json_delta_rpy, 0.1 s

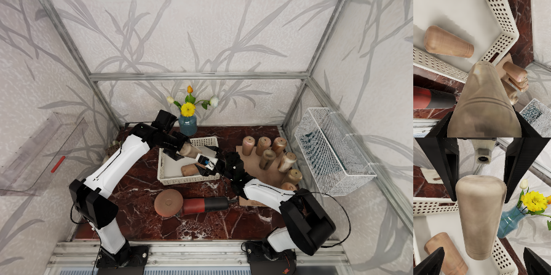R 352 -32 221, 65 74 -16, 68 -48 56, 93. L 369 41 257, 29 -48 -83, 69 -50 53, 67. Camera -91 -45 878, 64 -1 -76, -4 -100 -1

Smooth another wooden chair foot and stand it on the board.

{"right": {"grip": 1.00}, "left": {"grip": 0.26}}
